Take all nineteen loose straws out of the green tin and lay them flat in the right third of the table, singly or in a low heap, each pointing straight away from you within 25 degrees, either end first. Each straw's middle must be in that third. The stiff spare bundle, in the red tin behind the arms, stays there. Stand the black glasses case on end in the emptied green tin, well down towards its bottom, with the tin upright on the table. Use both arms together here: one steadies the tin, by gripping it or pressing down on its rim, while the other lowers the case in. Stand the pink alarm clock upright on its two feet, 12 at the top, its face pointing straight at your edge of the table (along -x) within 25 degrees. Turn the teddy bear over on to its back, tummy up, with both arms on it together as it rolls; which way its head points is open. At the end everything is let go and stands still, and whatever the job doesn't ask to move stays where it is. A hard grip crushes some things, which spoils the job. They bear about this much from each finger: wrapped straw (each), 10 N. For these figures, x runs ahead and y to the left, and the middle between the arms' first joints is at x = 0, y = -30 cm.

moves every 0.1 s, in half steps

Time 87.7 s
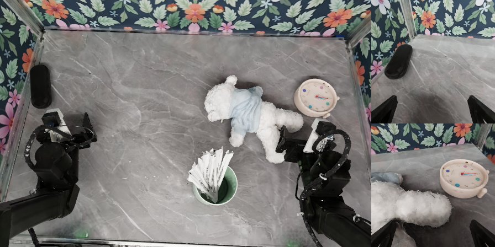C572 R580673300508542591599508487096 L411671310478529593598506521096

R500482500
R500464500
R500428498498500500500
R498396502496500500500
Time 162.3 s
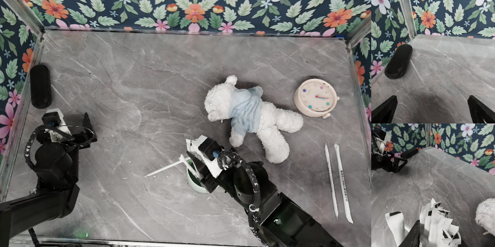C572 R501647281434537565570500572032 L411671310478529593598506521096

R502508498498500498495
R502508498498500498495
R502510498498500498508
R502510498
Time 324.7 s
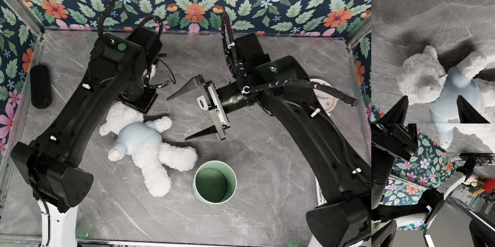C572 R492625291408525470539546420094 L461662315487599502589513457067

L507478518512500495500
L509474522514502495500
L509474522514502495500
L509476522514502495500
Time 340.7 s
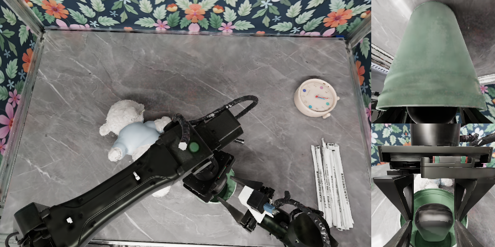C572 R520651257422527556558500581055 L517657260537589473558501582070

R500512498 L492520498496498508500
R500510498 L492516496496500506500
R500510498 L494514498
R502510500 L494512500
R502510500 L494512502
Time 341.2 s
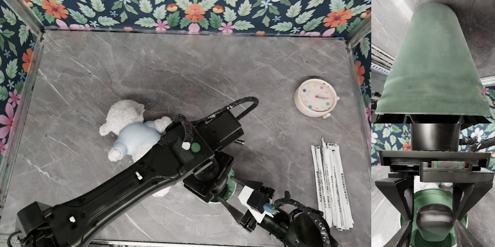C572 R520651257422527556558500581055 L517658260536589473558502582069

R502510500 L494510502
R500510498 L494498500
R500510498 L494486502
R500504498 L492462502
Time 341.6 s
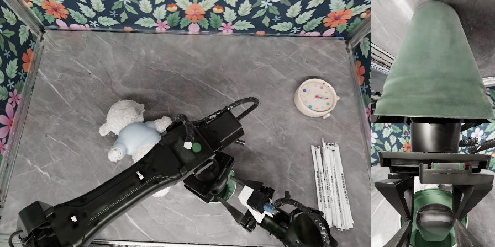C572 R520651257422527556558500581055 L517658259536589472558503582069

R502496500 L490440504
R506480498 L490426504
R510464494 L492416506504500494500
R519454485 L492428504502500494500
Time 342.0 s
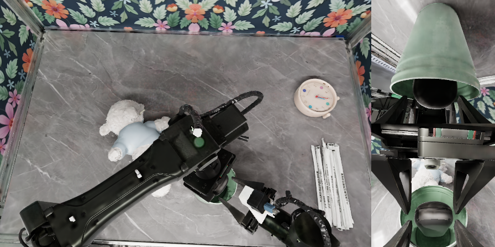C572 R521652257423531556559500581055 L516652260533590471557505582069

R527442479 L492442504502500494500
R521438481504498506500 L496456504502500494500
R511436483508494508500 L500466504502502492500
R496432490513492511500 L502470506504502492500
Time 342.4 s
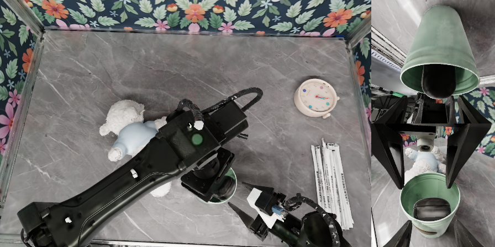C572 R527653254427540555561503579055 L515650259531590470557508582069

R490424496519492515500 L504470508504502490500
R484416503523492517500 L506466508505502488500
R482410507525494519500 L506466510505502488500
R482408509527494521500 L506468508505502488500
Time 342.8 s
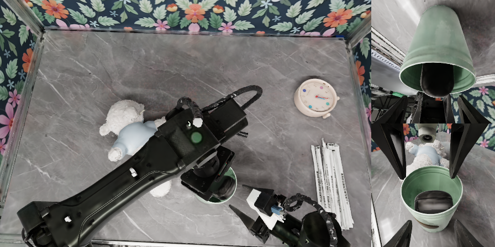C572 R527654252427542554561504579055 L515648260532590471557506582069

R482408509527494521500 L504474502504502492500
R484416509525496519500 L502482496502500494500
R486434509521496517500 L502484496
R490456508517498511500 L502486496
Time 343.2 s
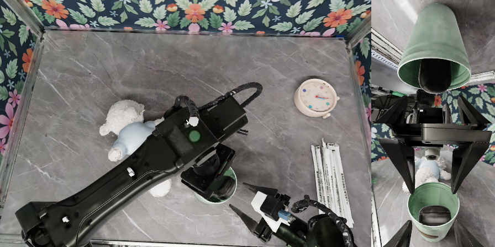C572 R526646253424534555559501581055 L516647261533590472557505582069

R494474506510500507500 L502488496
R496484504506500506500 L500490496
R500492504 L500494498
hold
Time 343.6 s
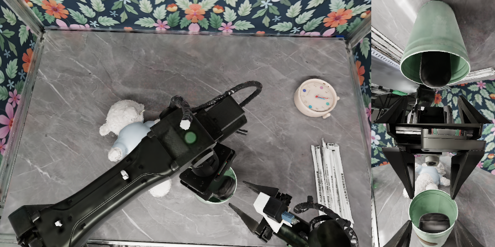C572 R525643254422529556558500581055 L516645261535589472557503582069

L500506498
R502506500 L500508498
R502508500 L500508498
R502508500 L500506500
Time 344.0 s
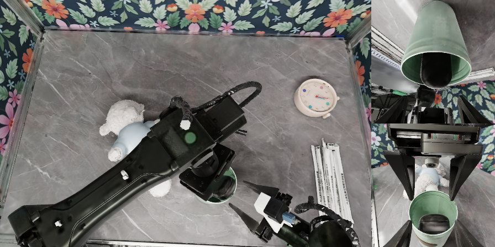C572 R525642254422528556558499581055 L515645260535589472557503582069

R500508500 L502504502
R500508500
R500508500
R500508500
R500508500
R500508500
R500508500
R500506500
R500506500
R500504500
R500504500
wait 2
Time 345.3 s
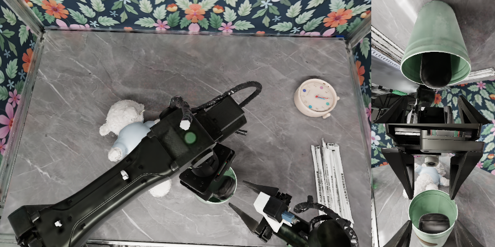C572 R525643254422529556558500581055 L515645260535589472557503582069

hold
L500504500
L500504500
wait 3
R512504505 L504490510504500496500
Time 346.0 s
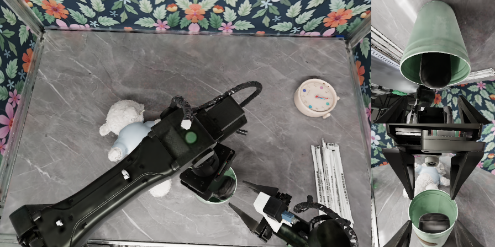C572 R525643254422529556558500581055 L516645261535589472557503582069

R523506513 L509478522508500492500
R545510522 L509456528525510481500
R557510523502492500500 L504442532543520474500
R569510523502488500500 L500434538557528469500
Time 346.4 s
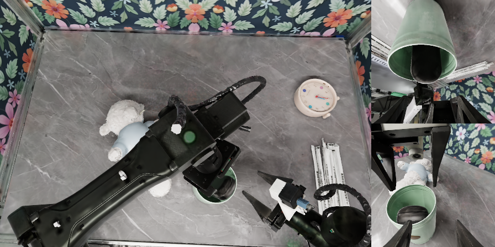C572 R536646261428531563566502575055 L518642264540589478560492579069

R569506517504480500500 L498418542566532463500
R569496513506472502500 L509418554572536460506
R573480516514470503500 L519432565574538462506
R575476524518470501495 L534458582574538464507
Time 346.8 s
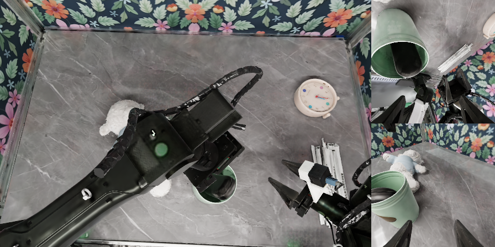C572 R553650268429535561567507574054 L520633269553585496568460562075

R575484526518474499495 L545476594576540466500
R580498534505488490493 L557488601578542464505
R586510542493504480500 L569490605580544462500
R591524554481518473494 L579502606582544460506
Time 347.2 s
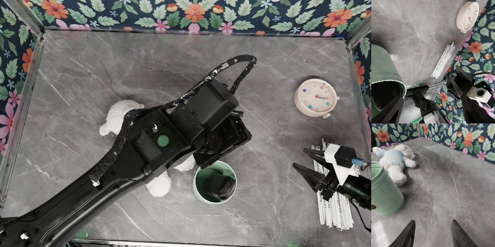C572 R569653276430540559567506574046 L526636282565576509570436533081

R597544565468530468500 L589518606580546462500
R604560573458538464493 L591536598578548464500
R612568581454544462495 L593538592578550462500
R618568586454548460494 L584530576578552460500
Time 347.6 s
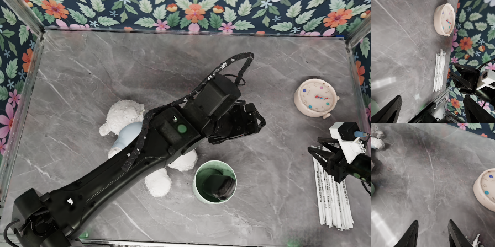C572 R584663287449563559579508560039 L538647295576563514564423498084

R619568588454548460500 L577518566580552458500
R620564586460546464500 L575508558566548465500
R624560584464542466500 L575504552551540473500
R612552573477530475500 L560488543537530480500
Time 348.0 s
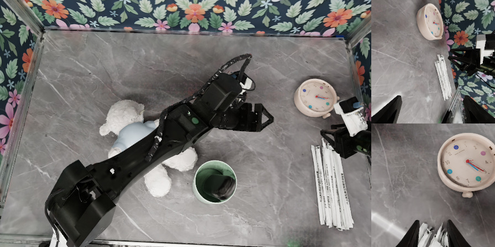C572 R602674300473581551591504542037 L548658303584553510553421470084

R595548565487518485500 L544468534527520485500
R560536547496510492500 L521454521521514487500
R538526534498506496500 L511456515517508489500
R519510521 L502472510514506491500
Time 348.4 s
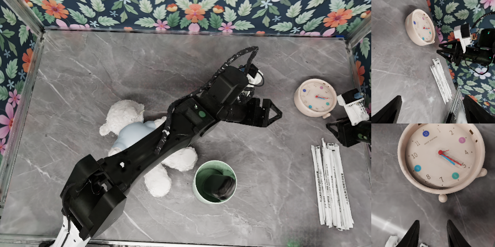C572 R610682307479585548593502536037 L552655306587548509548421462084

R513498517 L500484508510504494500
R509492514 L500484508510504494500
R507492512 L498486508510504496500
R505492512 L500486508510504496500
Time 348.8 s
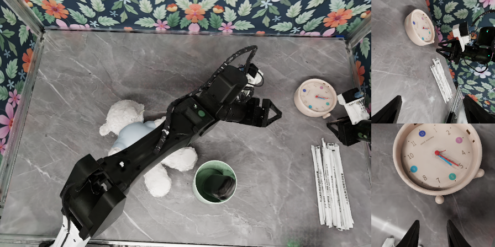C572 R611682308480585549593502536037 L552655306587548508547421461084

R505492512 L500486506508502496500
R502496508 L504486504506502496500
L504490502
R498504498 L502492500
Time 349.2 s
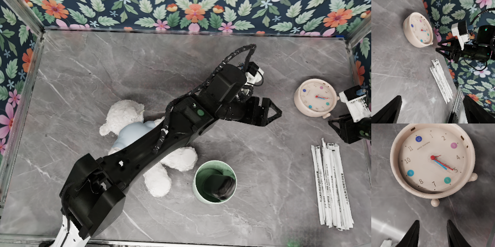C572 R612681309480585550593501536037 L552654306588547508545422458084

L502494500
L500496500
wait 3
R500504506
R501508514
R499520524502500500492
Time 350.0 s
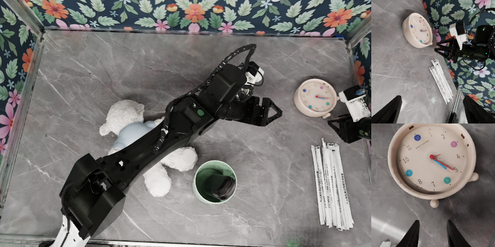C572 R612682310480585549594502535035 L552653307588546508545422458084

R495530530502500500492
R492532532502500498495
R490530535
R495518530504500496500
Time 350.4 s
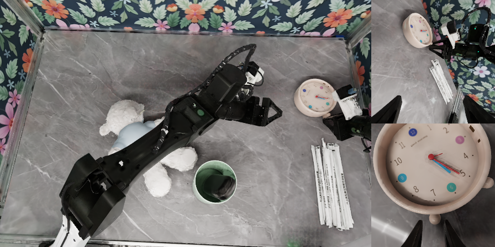C572 R611688313479586547594504535029 L552653307588546508545422458084

R499510524506500496500
R501502518506500496492
R501498514506500496492
R498498510504498498495
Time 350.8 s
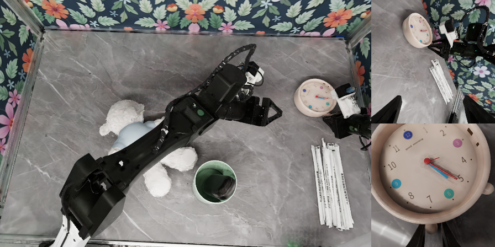C572 R611689314480585549594502535022 L552653307588546508545422458084

R498500508
R496500508
R496500508
R496500506502498498479
R498498506502498498479
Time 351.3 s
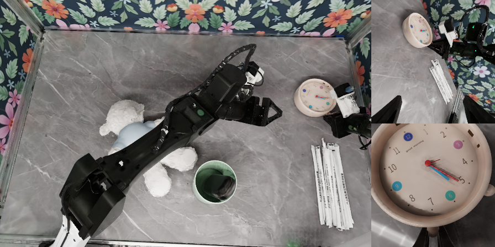C572 R611689315480585549594502535012 L552653307588546508545422458084

R500498504502500498489
R500498502502500498489
R500498502502500498489
R500494502504500502490
R500488500506498504490
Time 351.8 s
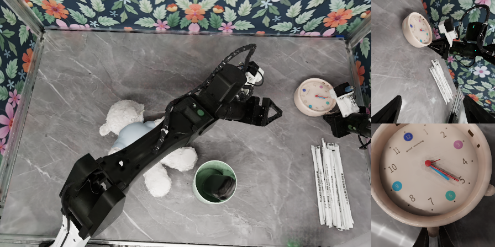C572 R611689315480585549594501535012 L552653307588546508545422458084

R494472496512498509490
R488454495519496515490
R465440482531492524490
R449422473542492530490
R428418464548490532490
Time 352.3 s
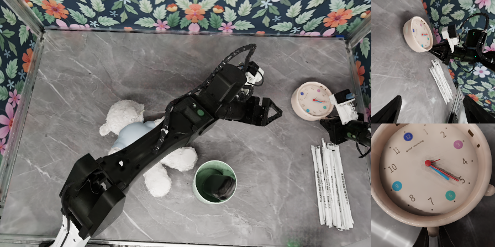C572 R606688310472579554593508537012 L552653307588546508545421458084

R421414472554490531490
R417422474556488531490
R417430474556490531490
R419432474554490529490
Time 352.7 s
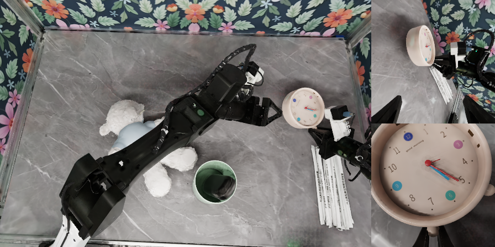C572 R593684302460564566590515540012 L552653307588546508545421458084

R421432474553490527490
R431426483553490523490
R439424491549488520490
R456428500543490514490 L498500504500504498500
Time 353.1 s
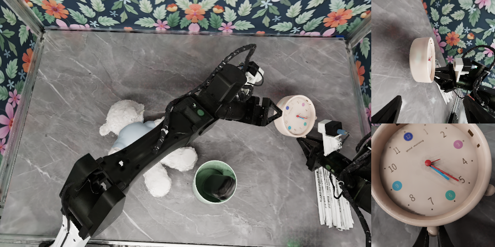C572 R583682296453548574588519544012 L552653307588546508545421458084

R470432503537490510490 L496504508502508494500
R480440505530492507490 L496504508502508494500
R486450503524492503490 L498508506502506496500
R488456501518492501490 L502510502502506498500
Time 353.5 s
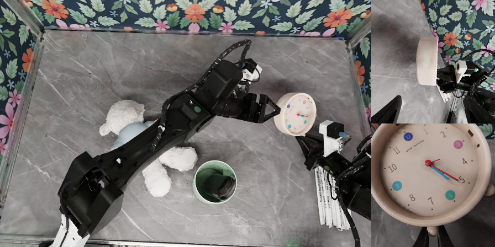C572 R581678297451540577587518546012 L551652308589544507543420458084

R490462498516494501490 L504512498
R490466498514494501490 L506512500
R490468496512494501490 L504514502
R492472498510494500490 L504514502
